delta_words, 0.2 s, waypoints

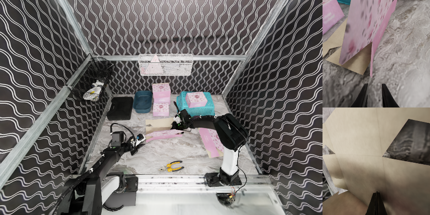R 75 785 398, -64 77 5, 77 64 -6, 0. L -127 732 278, 69 59 42, 47 8 -88, 22. Camera 799, 0 78 63, 100 0 0

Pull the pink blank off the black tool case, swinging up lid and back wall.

R right 3 down 6 near 5 tipnear 1 tipright 1 L left 44 up 15 near 9 tipnear 9 ccw 5 tipright 2 close 1
